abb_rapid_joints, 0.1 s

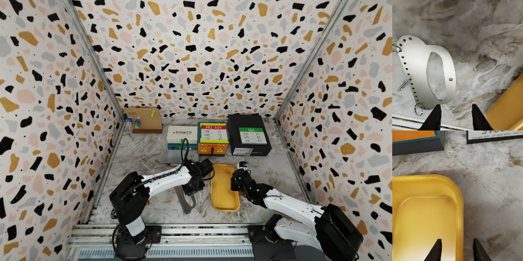R joints 39 67 25 -13 18 38, 246 -173 54, 62 10 -78, -3 -99 -15, 37. L joints -54 98 67 -57 0 -77, 184 56 71, 3 -4 -100, 41 -91 5, 36. Camera -100 59 905, 63 -2 -78, -1 -100 2
T_ROB_R: MoveAbsJ [38.6,67.2,24.9,-12.6,18.4,37.8], vmax, fine, tool0;
T_ROB_R: g_MoveTo 36.7;
T_ROB_L: MoveAbsJ [-53.8,98.0,67.5,-56.8,-0.1,-77.4], vmax, fine, tool0;
T_ROB_L: g_MoveTo 36.1;

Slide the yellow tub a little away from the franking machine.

T_ROB_R: g_MoveTo 36.2;
T_ROB_L: MoveAbsJ [-54.2,98.5,68.3,-60.2,0.1,-78.2], vmax, fine, tool0;
T_ROB_L: g_MoveTo 36.4;
